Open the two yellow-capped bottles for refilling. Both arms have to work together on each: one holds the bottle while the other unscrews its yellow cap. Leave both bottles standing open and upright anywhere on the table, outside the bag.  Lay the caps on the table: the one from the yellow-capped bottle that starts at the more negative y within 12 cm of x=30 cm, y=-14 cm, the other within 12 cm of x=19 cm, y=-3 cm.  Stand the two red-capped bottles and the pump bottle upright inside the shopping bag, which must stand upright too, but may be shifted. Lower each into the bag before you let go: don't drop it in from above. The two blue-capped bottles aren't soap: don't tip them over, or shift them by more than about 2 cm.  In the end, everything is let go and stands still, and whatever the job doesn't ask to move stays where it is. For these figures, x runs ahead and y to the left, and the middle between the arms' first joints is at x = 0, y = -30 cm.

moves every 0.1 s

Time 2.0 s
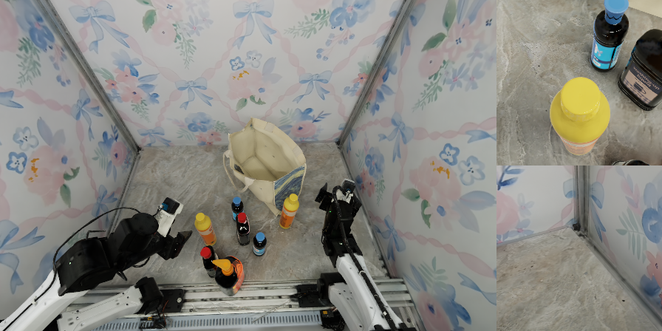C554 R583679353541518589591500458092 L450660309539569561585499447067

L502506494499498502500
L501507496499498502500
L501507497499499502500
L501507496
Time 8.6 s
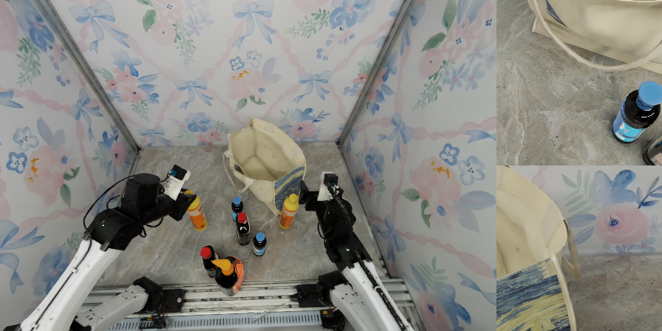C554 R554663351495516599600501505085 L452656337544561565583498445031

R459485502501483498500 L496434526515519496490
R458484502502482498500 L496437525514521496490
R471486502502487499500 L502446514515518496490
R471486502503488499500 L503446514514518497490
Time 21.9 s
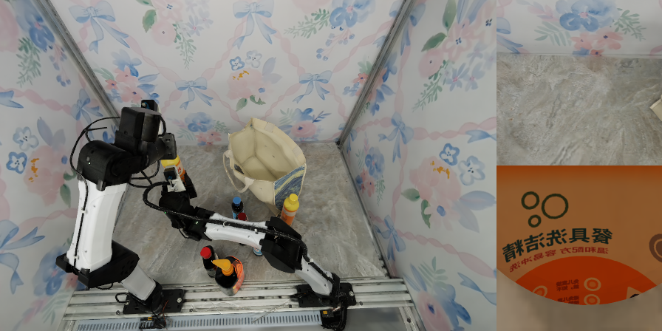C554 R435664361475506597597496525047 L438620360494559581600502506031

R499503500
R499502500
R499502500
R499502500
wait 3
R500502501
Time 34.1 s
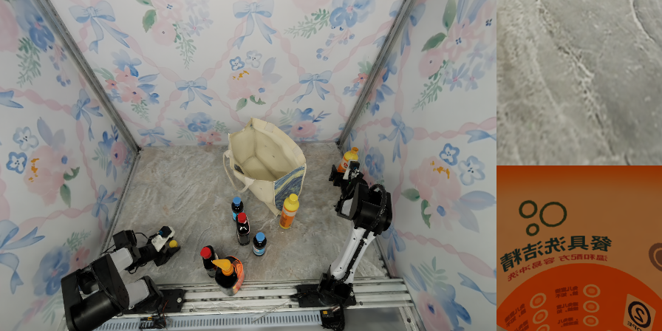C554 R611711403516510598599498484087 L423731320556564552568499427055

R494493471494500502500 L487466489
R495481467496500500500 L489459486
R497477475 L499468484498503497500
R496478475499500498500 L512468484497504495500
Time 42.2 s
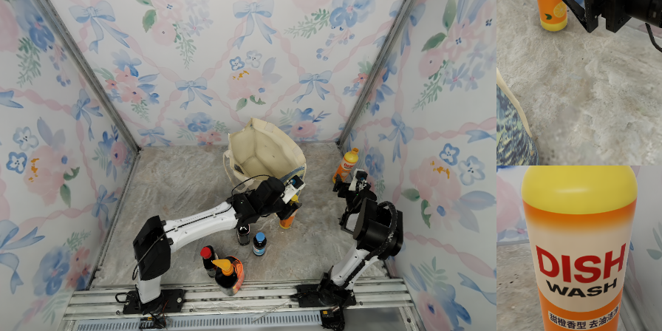C554 R608703383517512598599499483087 L541678342574553542550499414055

hold
hold
L500500501501500500460
L500500501501500500460
L500501501501500500463
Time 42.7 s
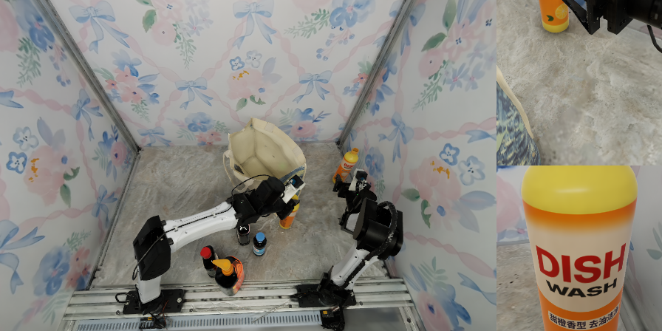C554 R608703383517512598599499483087 L541678342574552543551499414030

L500501500500500500470
L500501501500500500470
L500501500500500500470
L502489501502500497490
L504478502504500494490
R487495494500495500500 L505470503505500491490
R475489487501489500500 L506462504506500489490
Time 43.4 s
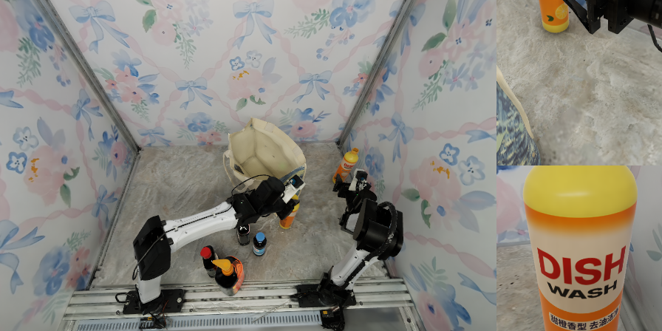C554 R607701382516511598599499484087 L541678342574552543551499414030

R465487482500485500500 L507456504508500487490
R459487481500482500500 L506445504508501487490
R457491481498481500500 L505434503508501487490
R455495480497480501500 L504423502508501487490
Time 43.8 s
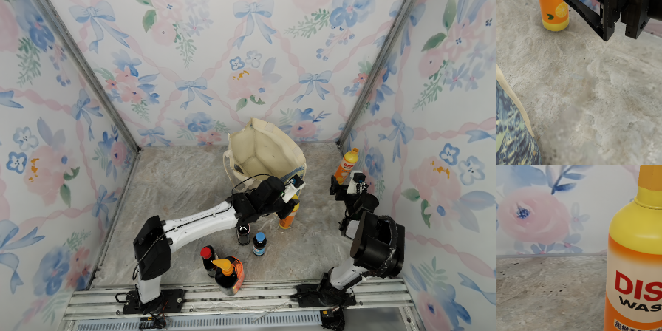C554 R596693376501507600600498499087 L541677342573553543551500414030

R467501487496485501500 L505425503508501486490
R479508492496490502500 L505432503508501486490
R477509491495490502500 L499430499507502487490
R469505485495487502500 L492424495507503489490
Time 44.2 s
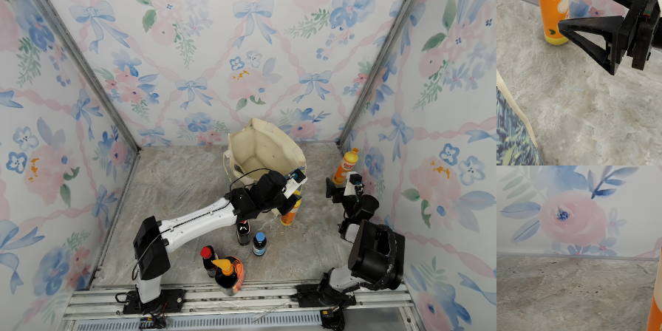C554 R589691373489507599599498511087 L541670343573553543550500414030

R473502487496489501500 L493426496507503488490
R483503492497492500500 L496429497508503486490
R480507490496490501500 L492420494508503485490
R483511491495492502500 L493423494508503485490
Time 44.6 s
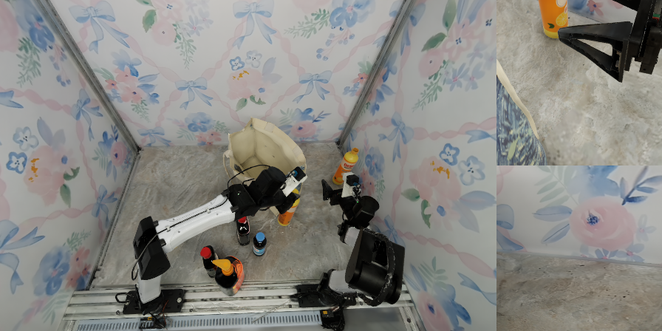C554 R583688369481506598598497519087 L540668342572556541549500413030

R486509493496494501500 L494422495509503484490
R492509496496496501500 L496425496510502483490
R496512498496498501500 L496428496509502483490
R497511498496498501500 L497427496509501483490
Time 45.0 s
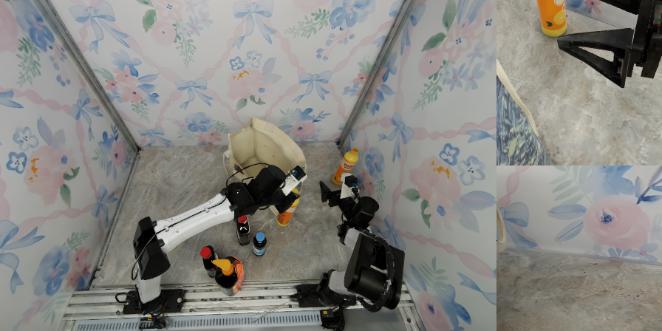C554 R581688368478507597597498523087 L539667342573556540548500412030

R498510498497499501500 L497427496510501483490
R496508497497498501500 L496427496509501483490
R485501492498494501500 L488425492509503485490
R474493486499489500500 L482430490507505489490
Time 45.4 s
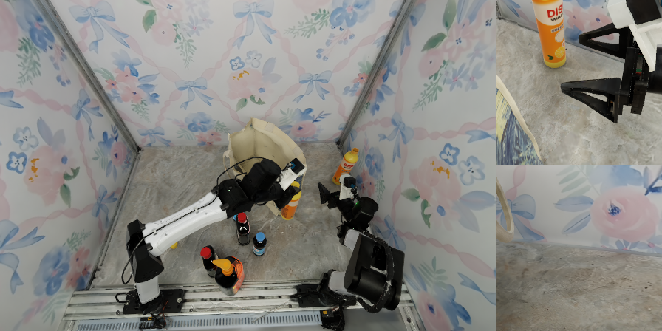C554 R579689367474509596597499526087 L538652341578547542547500412030

R464486482500485500500 L478439488505506493490
R471489486500487500500 L481458490503505497490
R470494486498486501500 L479467488502506499490
R468497484497486502500 L477471486501507500490
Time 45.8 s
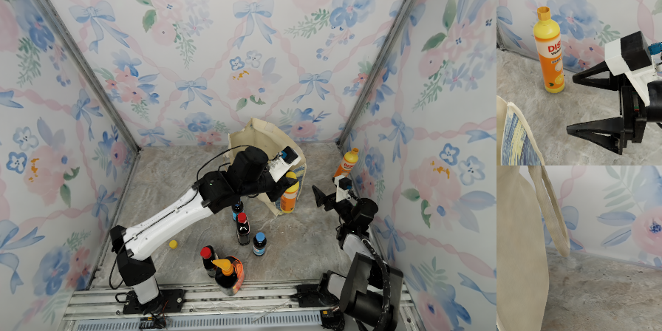C554 R569683362461507592592497539087 L532638338582542540543502410030

R462492481497484502500 L473469484500508501490
R471493484498487501500 L477471486501506500490
R471494485498487501500 L475466484502507499490
R470495485497486502500 L473465482502508498490
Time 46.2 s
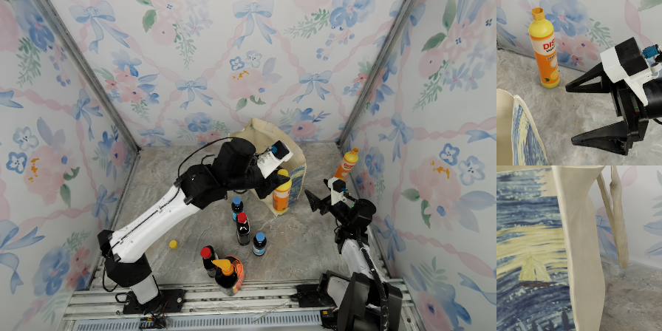C554 R560680356449507586586497552087 L524630335583543535538502408030

R463490482498484501500 L470465482501509499490
R473490485499487501500 L477473485501508499490
R472489485498487501500 L475476484501508500490
R471487485498486501500 L473480482501510501490
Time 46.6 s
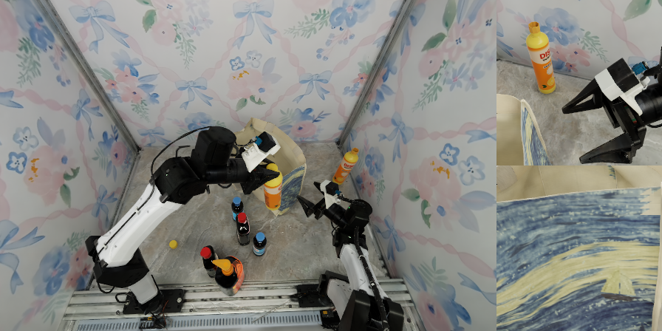C554 R551678351438507578578498562087 L517620332585541532534503406030

R463481483499484501500 L469480480500511502490
R474483488500488500500 L477486484500509502490
R475485488500488501500 L474491483500510502490
R473486486499488501500 L472500484499511504490
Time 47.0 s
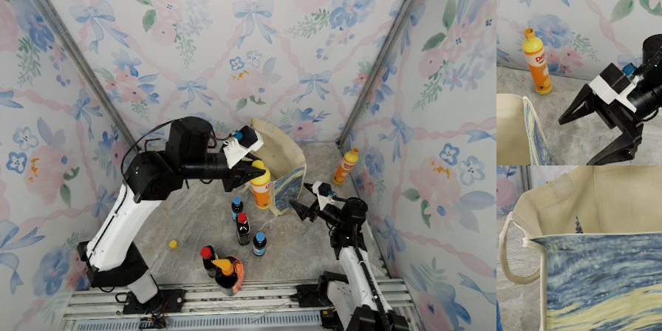C554 R540673345426507567567499575087 L506612328587541527527506404030

R465481482500484501500 L465504484497512505490
R475482487501489501500 L475503486498510504490
R476482488500489501500 L474506484499511503490
R473484487499488501500 L473512482498513504490
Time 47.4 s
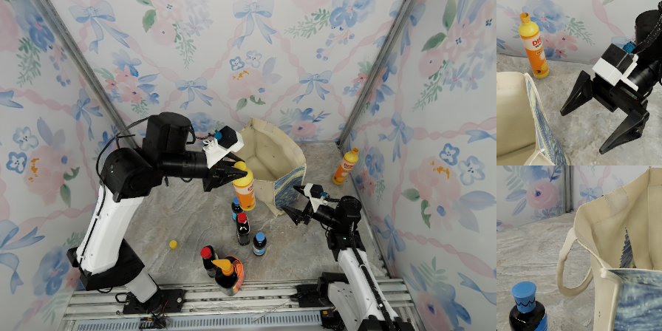C554 R531670339417506555555498584087 L495611326587544523522507403030

R465479483499485501500 L467519482496515505490
R463476482500484501500 L467527486493513507490
R464477482500484501500 L471534487490513507490
R464479483499485501500 L474539486488514507490
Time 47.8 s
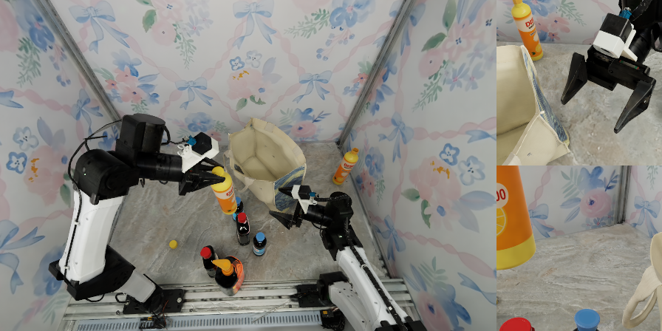C554 R518664331407505537537497593087 L482615324586548518517508402030

R464481484498485501500 L486532487488512505490
R464482485498486501500 L497522488490511503490
R468482488498488501500 L505514488491510500490
R477485494498492501500 L507511489491509499490
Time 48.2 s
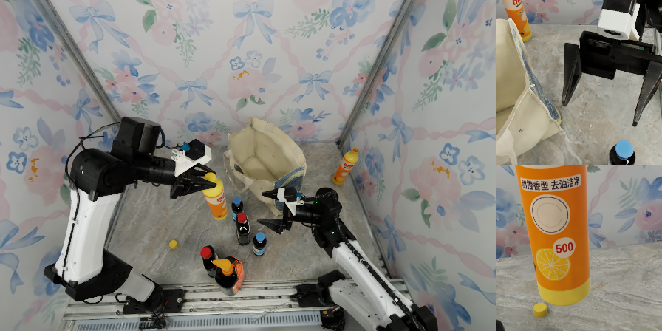C554 R506659324402505518518497598087 L477619323584552514513506401030

R482486497498494501500 L508511491491507499490
R484488498498495501500 L507511492491507500490
R483488497498495501500 L506511493491505500490
R485488498498496501500 L505508495493504500490
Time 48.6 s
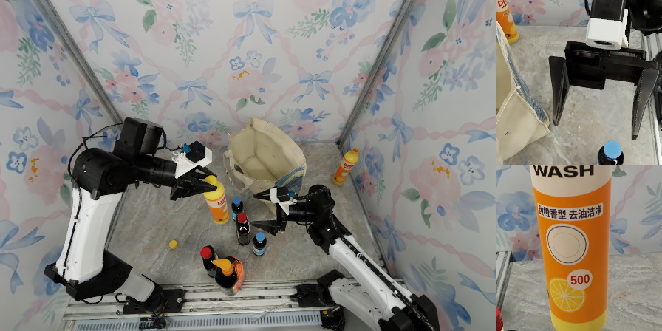C554 R501657321401505510510498600087 L478620322585551509509502400030

R488488500499497501500 L505507499494503500490
R490489502 L503505500496501500490
R491490502499499501500 L503503501
R491490502499499501500 L501502501
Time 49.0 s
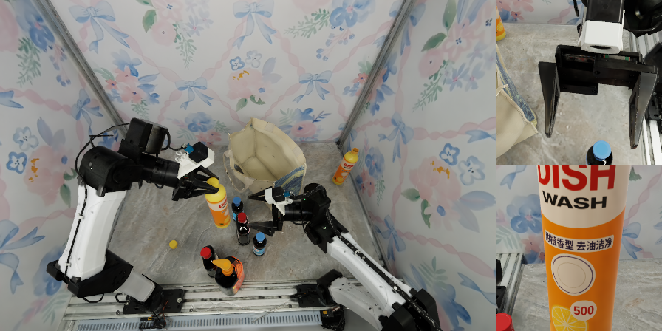C554 R498656319400505505505498600087 L479621321585552505507498400030

R492490502499499501500
R492489503499499501500
R495490503
R497492505
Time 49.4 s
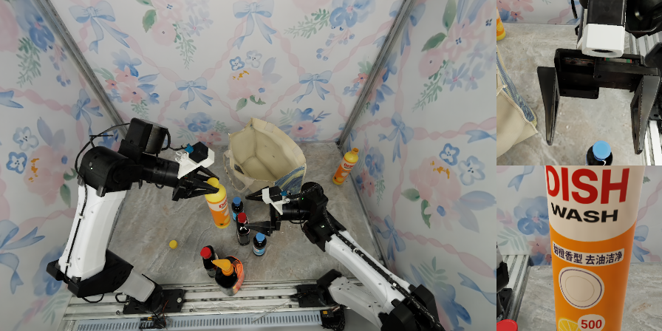C554 R496655319400505503503498600087 L479621321585552505507498400030

R498493505
R498493505
R498493505
R498493505
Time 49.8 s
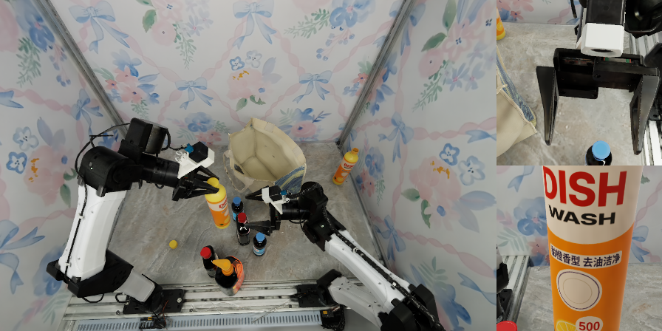C554 R496655319400504503503498600087 L479621321585552505507498400030

R499494504
R499497502
hold
hold
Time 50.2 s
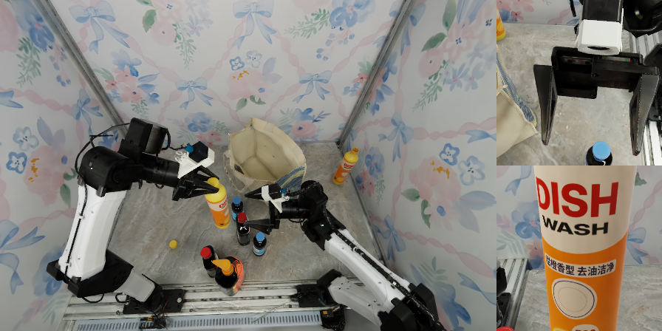C554 R496654319400504504504499600087 L479621321585552505508498400030

hold
hold
R485500502
R470500503
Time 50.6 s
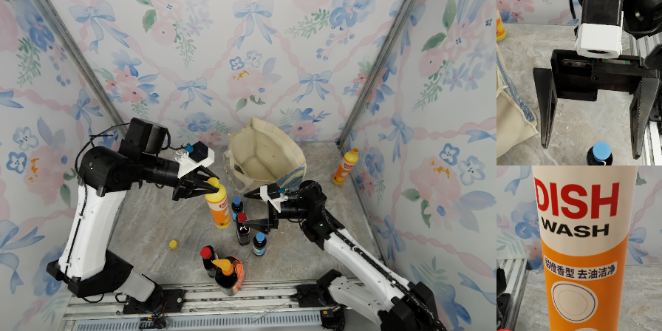C554 R493654319400504503503500600087 L479621321586551506508498400030

R467500504
R470498506
R475496508502504502500
R477494507503503502500
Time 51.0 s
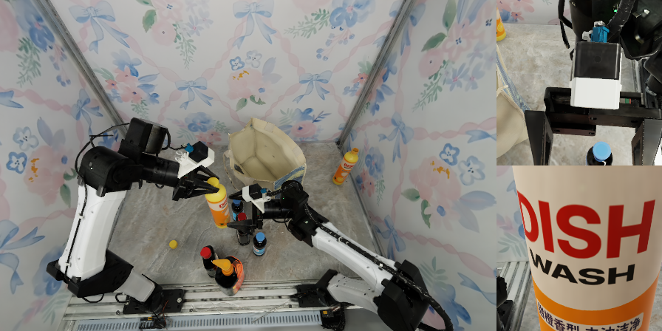C554 R483655319400506501501501600087 L479621321586551506508498400030

R480495507503503502500
R488495506502503502500
R490495505502502502500
R491496504502502501500
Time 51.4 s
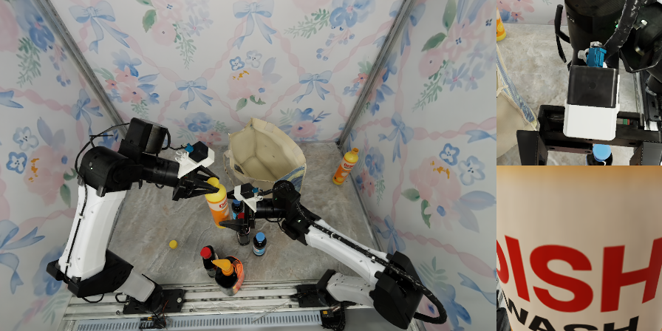C554 R478655320400505503503501600087 L479621321586551506508498400030

R490496503
R491497502
R491498502
R491499502
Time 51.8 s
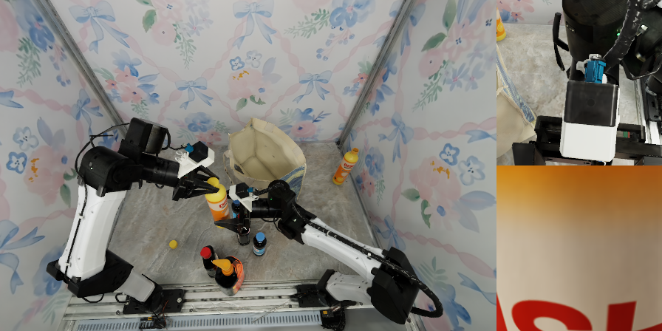C554 R474655320400506504504501600087 L479621321586551506508498400030

R492498502
R496497502
R498496502
R499496502
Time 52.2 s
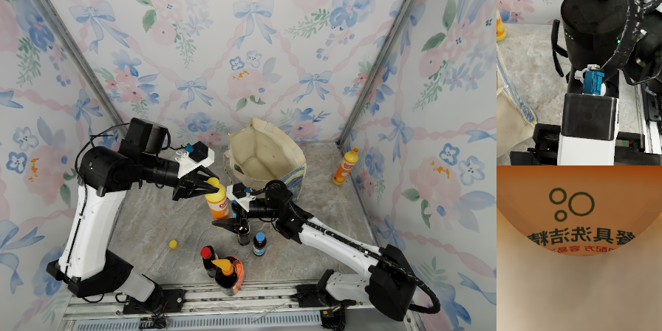C554 R473655321400506504504501600087 L479621321586551506508498400030

R500496501
R500497501
R500497500
R500498500
hold
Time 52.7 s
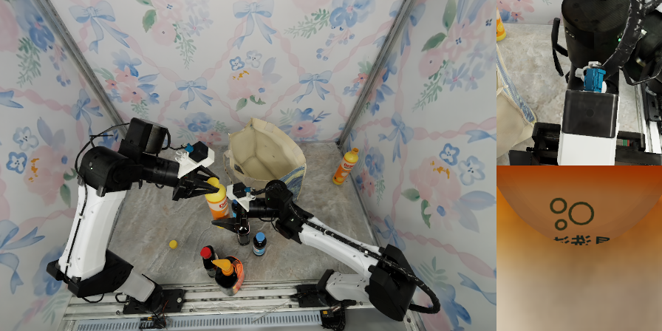C554 R473654321400505504504500600087 L479621321586551505508498400030

hold
hold
hold
hold
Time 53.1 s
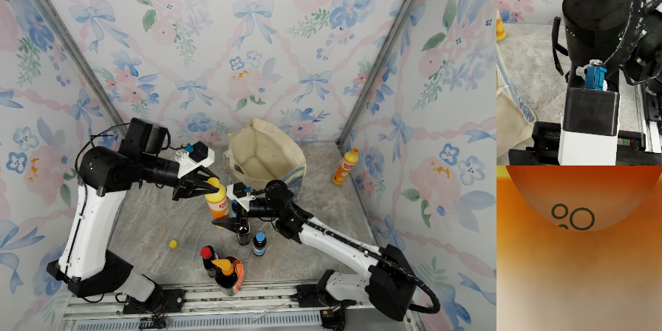C554 R473654321400504504504499600087 L479621321586551505508498400030

R500501500500500500460
R500501500500500500460
R500501500500500500460
R500502501500500500460
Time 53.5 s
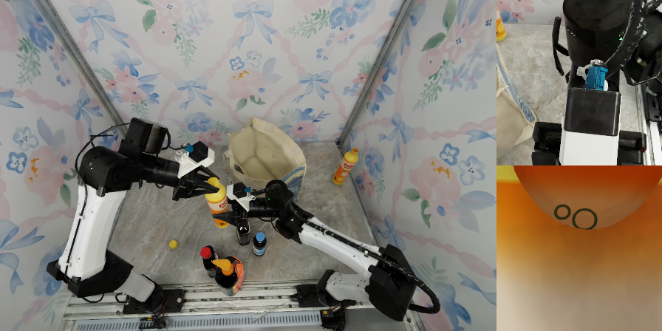C554 R473654321400504504504499600047 L479621321586551506508498400030

R500502501500500500460
R500502500500500500460
R500502500500500500460
R500502501500508500490 L500500500500494501490
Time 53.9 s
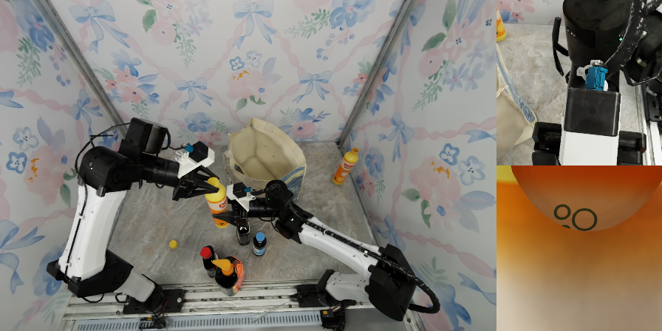C554 R473654321400504505505499600047 L479621322585552506508498400030

R500502502500517500490 L500500501500487500490
R501501503499525500490 L500500501500481500490
R502498503500529500490 L500496502501477499490
R504496508500531500490 L501494507501475498490
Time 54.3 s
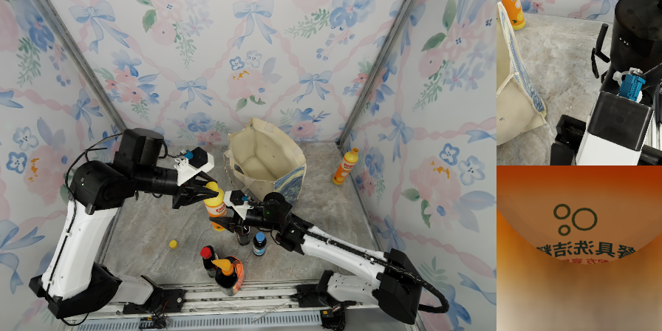C554 R471655319403504523522498597047 L478622319583553518522499402030

R507498513500533499490 L502496513500473498490
R508500515499534499490 L503497516500472498490
R509500513499534499490 L504497515500473498490
R510500512499534499490 L503496513500473498490
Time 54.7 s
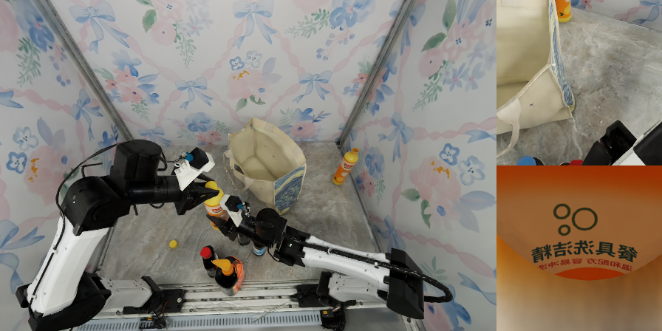C554 R471654321414504551551498586047 L478622320575554538544500410030

R510500511500533499490 L503496512500473498490
R509500511500533499490 L502495513500473498490
R508498511501533499490 L500493514501472497490
R507494510501532499490 L500491512502472496490
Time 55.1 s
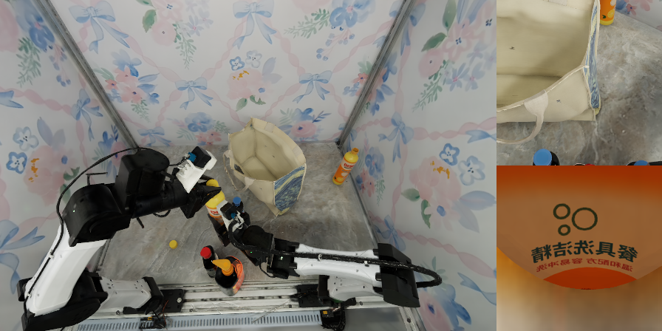C554 R472662322434511574574494567047 L480619319567552553562500421030

R506482507503531502490 L500497510500473498490
R512461508505533510490 L489508518499467503490
R516446511507535517490 L484513522499464506490
R517447510506527519490 L481512519499471507490
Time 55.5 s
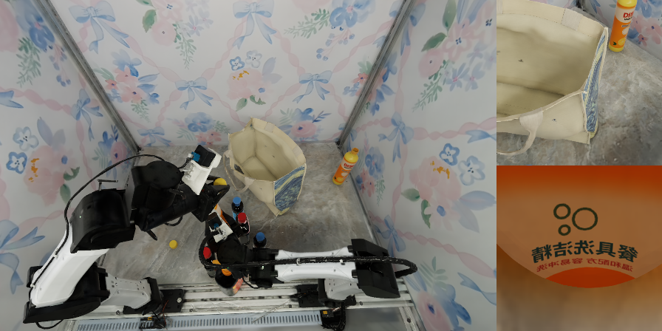C554 R470666322455513588587483547047 L484615319561547563574495433030

R516456508505519518490 L479509518500477509490
R514463506503512517490 L477508516500483509490
R510466504503508517490 L480508512500487510490
R506468503502505517490 L482511510499489511490
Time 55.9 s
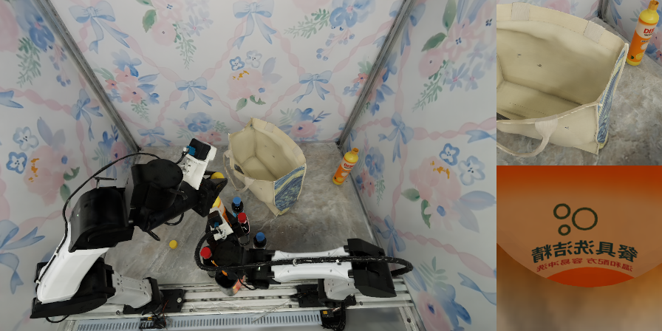C554 R473664324464511593591483538047 L483612321556546569580493440030

R504469502502504517490 L485512510499490512490
R504471501502503516490 L485515509499491513490
R504471501502503515490 L485518508499492513490
R504472501502503515490 L485520508499492513490
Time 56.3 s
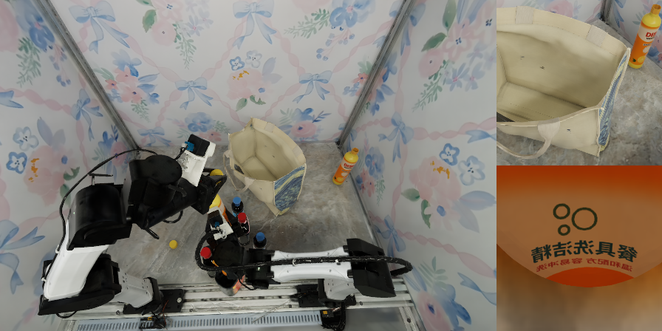C554 R473664324464509593592485537047 L482610321555546570581493441030

R504472501502503514490 L486520508499492512490
R504473501502503514490 L486519508499492512490
R504475501501502513490 L487519508499492512490
R503477500501502511490 L487518508500492511490
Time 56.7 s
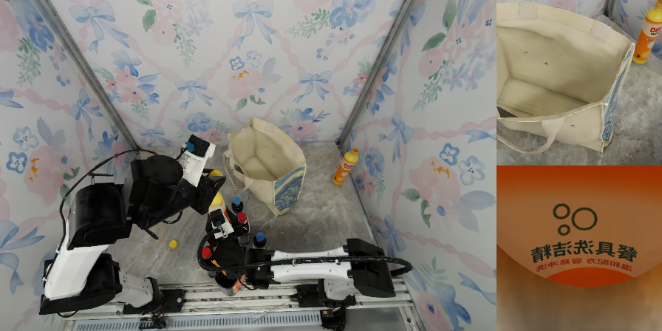C554 R474661325466507594593489534047 L482611321553548570581494442030

R502481500501501509490 L488517508500493510490
R501483499501500507490 L490513506500494508490
R501488499500499504490 L492508504500496505490
R501493499 L495504503500497503490
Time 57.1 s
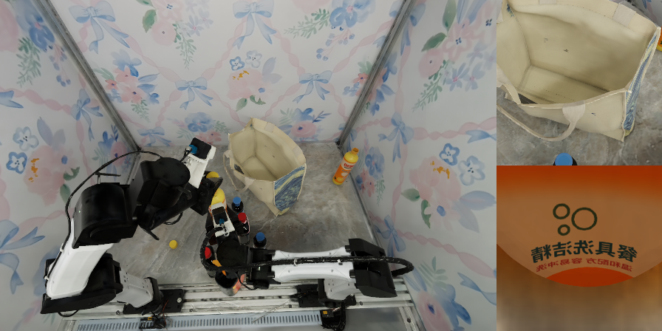C554 R474657325467504594594496533047 L479614323546551572584500446030

R500497500 L498502502
R499502500
R498506500500499497490
R498507500500499496490
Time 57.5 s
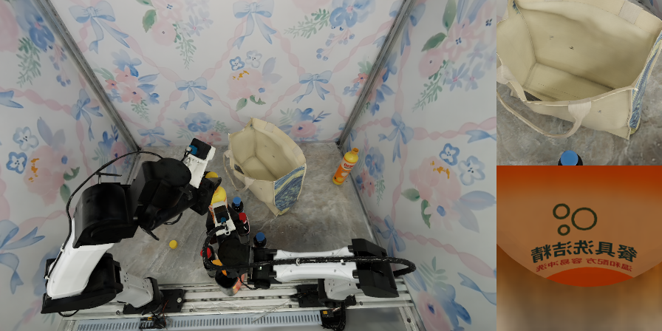C554 R474655325467503594594498533047 L479615323545552573585501447030

R498506500500499497490
R498506500500499497490
R498505500 L502499499
R499505500 L502499499
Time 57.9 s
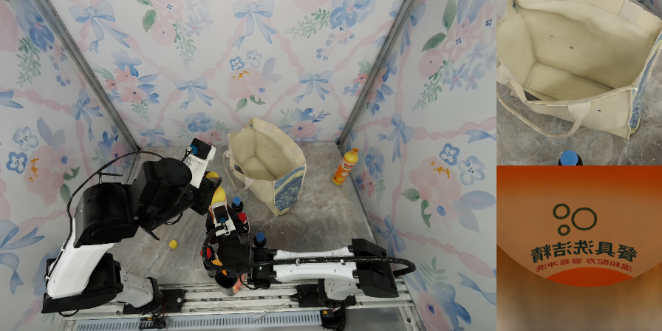C554 R474655324466503594594498534047 L479615323544552573585501447030

R499505500
R500504500
R500504500 L500498499
R500504500 L500498499
R500504500 L493492489
R500504500 L486486479
R514500504498503498490 L474492476500502500490
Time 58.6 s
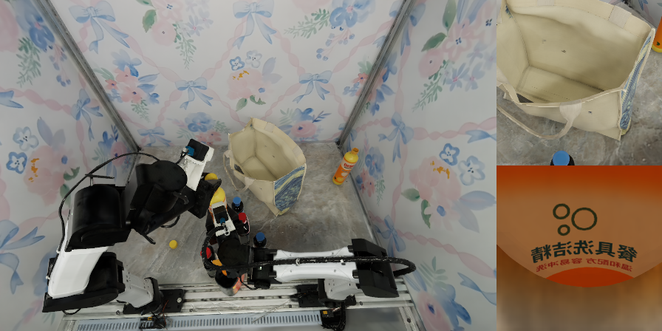C554 R474656324466504594594497534047 L479612320547551572584499446030

R528495507497506497490 L464506479500502502490
R536490509496508498490 L463517484499502505490
R545486511497510501490 L467521491499504502490
R550487513497512502490 L474526498500506500490
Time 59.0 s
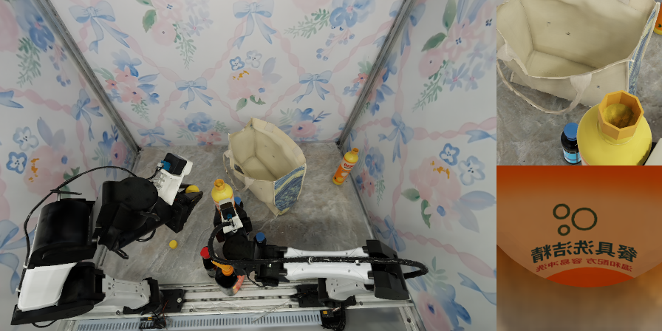C554 R480655326469508595594493532047 L468615313548552570583500444030

R552491514497514502490 L479536503499508501490
R540496510497511501490 L491521501501509499490
R540502510498511500490 L499517503501512498490
R543506511499511500490 L502521506502513498490
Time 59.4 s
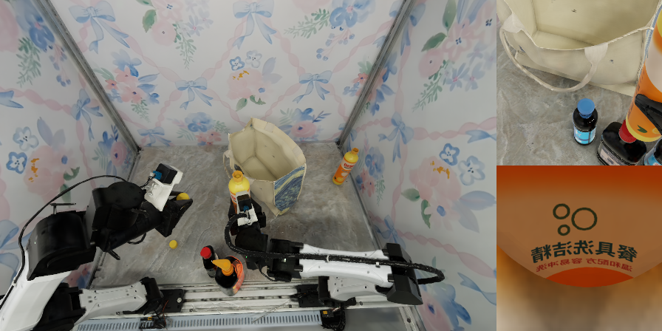C554 R493652330478510597597494523047 L460627315548556567581500442030

R550508513499513500490 L498534510500513500490
R540503510500511502490 L502522504502512499490
R539501509500511503490 L505517503503514497490
R540505510500511503490 L507521506503515497490
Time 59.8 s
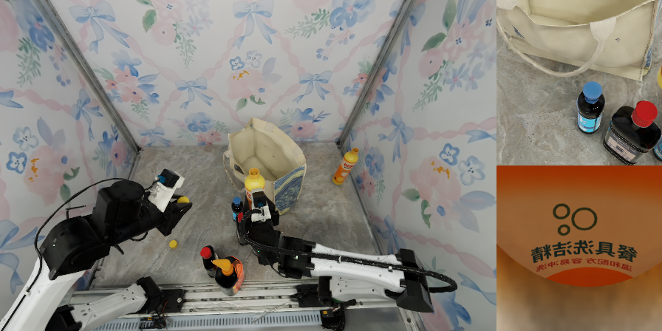C554 R504655333486510598599493515047 L456638319551558563578499438030

R547509512500513502490 L501532511502513499490
R538507510500511502490 L504522506503513499490
R536507509501510502490 L507520506504514498490
R537508510501510502490 L506521508504514498490
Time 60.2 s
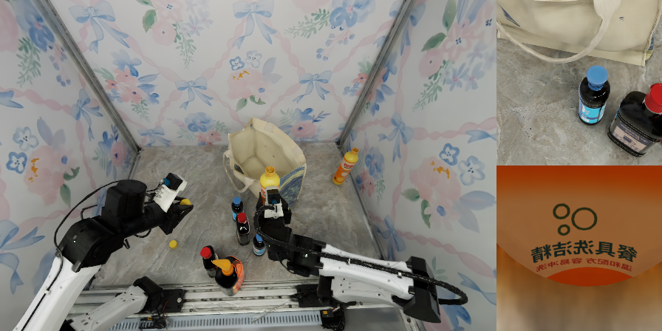C554 R514658336494511599600493507047 L455648322554560559575498434030

R543511512501511502490 L502531511503513499490
R535505510501509503490 L504522507503512499490
R531503510502508504490 L506522507504512498490
R531504512502508504490 L505523509505513498490
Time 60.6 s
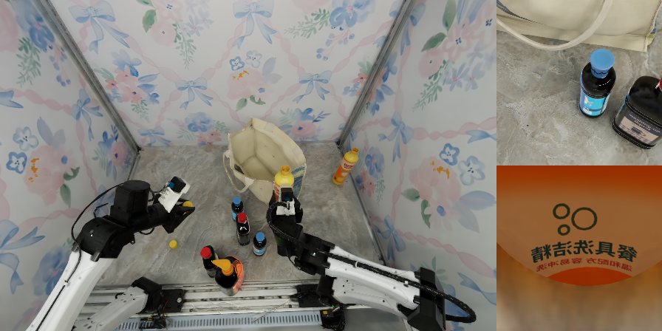C554 R527662341505511599600493496047 L453660326557562554570497429030

R536509515502509503490 L502533513504512499490
R530505512502508502490 L503524510504511499490
R528503512503507503490 L505523510504511499490
R528502514504506504490 L504525512504512499490
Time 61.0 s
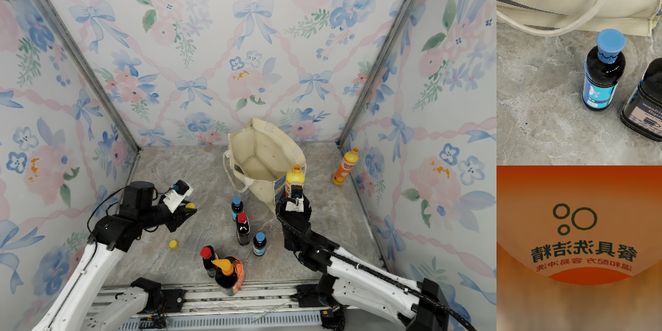C554 R537667345514512598599491487047 L452670330560563550565497424030

R534505517504507504490 L502534514503511499490
R527502514504506504490 L502526510503510499490
R524501514504505504490 L503525509504510499490
R524500516505505504490 L503525511505511498490
